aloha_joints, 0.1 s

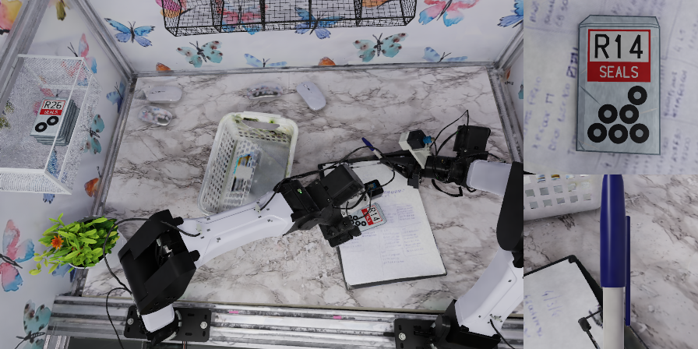R joints -10 117 57 -2 -68 -57, 398 -211 70, 34 89 -31, 93 -36 -4, 7. L joints -58 111 81 -31 5 9, 242 -99 95, 18 -45 -87, -93 -38 0, 85. Camera 0 -5 854, 41 12 -90, 5 -99 -11
[-1.009, 1.937, 1.414, -0.544, 0.087, 0.151, 0.90, -0.169, 2.038, 1.000, -0.028, -1.191, -0.990, 0.08]

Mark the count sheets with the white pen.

[-1.013, 1.966, 1.404, -0.474, 0.089, 0.144, 0.91, -0.180, 2.072, 0.958, 0.177, -1.270, -0.920, 0.00]
